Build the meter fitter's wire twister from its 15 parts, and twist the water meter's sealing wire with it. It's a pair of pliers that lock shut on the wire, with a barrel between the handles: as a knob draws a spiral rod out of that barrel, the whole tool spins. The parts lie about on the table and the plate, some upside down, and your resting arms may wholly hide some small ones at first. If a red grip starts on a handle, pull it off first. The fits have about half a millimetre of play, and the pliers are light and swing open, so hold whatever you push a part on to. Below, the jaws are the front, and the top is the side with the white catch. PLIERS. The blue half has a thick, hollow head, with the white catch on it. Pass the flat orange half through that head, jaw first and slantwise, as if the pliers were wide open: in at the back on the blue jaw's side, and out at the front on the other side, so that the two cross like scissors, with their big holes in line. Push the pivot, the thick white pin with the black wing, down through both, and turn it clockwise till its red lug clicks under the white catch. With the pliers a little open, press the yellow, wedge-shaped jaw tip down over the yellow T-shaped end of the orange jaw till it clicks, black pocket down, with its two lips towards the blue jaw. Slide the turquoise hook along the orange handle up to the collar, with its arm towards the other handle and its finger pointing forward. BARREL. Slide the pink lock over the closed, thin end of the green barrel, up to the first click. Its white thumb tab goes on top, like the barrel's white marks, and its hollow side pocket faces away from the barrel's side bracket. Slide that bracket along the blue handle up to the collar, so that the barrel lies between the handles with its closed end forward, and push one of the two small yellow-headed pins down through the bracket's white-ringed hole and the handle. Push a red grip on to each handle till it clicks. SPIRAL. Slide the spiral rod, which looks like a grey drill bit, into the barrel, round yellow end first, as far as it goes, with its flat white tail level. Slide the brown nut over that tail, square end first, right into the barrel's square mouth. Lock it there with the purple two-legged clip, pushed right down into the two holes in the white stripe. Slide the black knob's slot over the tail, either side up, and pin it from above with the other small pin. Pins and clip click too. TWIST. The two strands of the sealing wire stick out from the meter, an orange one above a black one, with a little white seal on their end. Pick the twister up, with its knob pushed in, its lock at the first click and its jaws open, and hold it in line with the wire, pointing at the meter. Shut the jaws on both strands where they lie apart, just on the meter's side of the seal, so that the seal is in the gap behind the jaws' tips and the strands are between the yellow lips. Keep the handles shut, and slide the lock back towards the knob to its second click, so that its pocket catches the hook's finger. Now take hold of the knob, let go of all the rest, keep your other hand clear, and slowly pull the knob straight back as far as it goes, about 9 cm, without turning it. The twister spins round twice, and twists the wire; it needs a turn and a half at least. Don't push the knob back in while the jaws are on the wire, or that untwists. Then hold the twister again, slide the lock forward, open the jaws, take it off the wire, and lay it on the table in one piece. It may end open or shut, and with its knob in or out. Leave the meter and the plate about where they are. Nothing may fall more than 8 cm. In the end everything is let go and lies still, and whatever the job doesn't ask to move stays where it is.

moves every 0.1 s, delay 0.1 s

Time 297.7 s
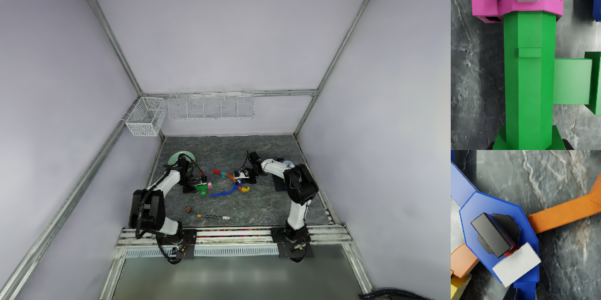C552 R527720353451587494490501599013 L452714338527596506518501402039

R498486501 L508511494498501502490
R498486502 L506509494498501502490
R498486502502500502490 L503507495
R498486503503500502490 L501507495
